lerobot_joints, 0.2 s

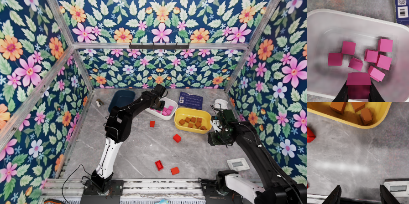R joints 6 58 52 -67 -1 0, 199 -286 143, 26 2 -97, 11 -99 0, 60. L joints -32 129 111 -41 -4 -13, 478 12 94, 45 -20 -87, -34 -94 4, 31. Camera -152 50 875, 65 0 -76, 0 -100 0
{"right_j1.pos": 6.4, "right_j2.pos": 58.4, "right_j3.pos": 51.6, "right_j4.pos": -66.8, "right_j5.pos": -0.9, "right_j6.pos": -0.2, "right_grip.pos": 63, "left_j1.pos": -31.9, "left_j2.pos": 129.3, "left_j3.pos": 111.0, "left_j4.pos": -41.3, "left_j5.pos": -4.4, "left_j6.pos": -12.6, "left_grip.pos": 32}

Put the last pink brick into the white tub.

{"right_j1.pos": 6.4, "right_j2.pos": 58.4, "right_j3.pos": 51.6, "right_j4.pos": -66.8, "right_j5.pos": -0.9, "right_j6.pos": -0.2, "right_grip.pos": 63, "left_j1.pos": -29.7, "left_j2.pos": 135.2, "left_j3.pos": 115.1, "left_j4.pos": -29.8, "left_j5.pos": -1.7, "left_j6.pos": -4.5, "left_grip.pos": 0}
